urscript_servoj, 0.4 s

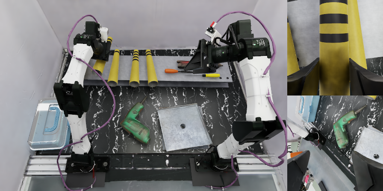R joints 3 93 117 -81 -51 7, 293 -153 367, 30 78 -55, 36 -63 -69, 72. L joints -6 123 125 -57 0 6, 509 257 190, 58 -7 -81, -17 -99 -4, 46. Camera -174 33 940, 51 1 -86, 0 -100 -1
servoj([0.0511, 1.6229, 2.0361, -1.4219, -0.8834, 0.1190]) # right
rq_move(51) # right
servoj([-0.1081, 2.1404, 2.1830, -1.0034, 0.0012, 0.1001]) # left
rq_move(125) # left

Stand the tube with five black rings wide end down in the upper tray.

rq_move(50) # right
servoj([-0.2505, 1.9883, 1.9961, -0.7777, -0.0824, 0.0757]) # left
rq_move(255) # left
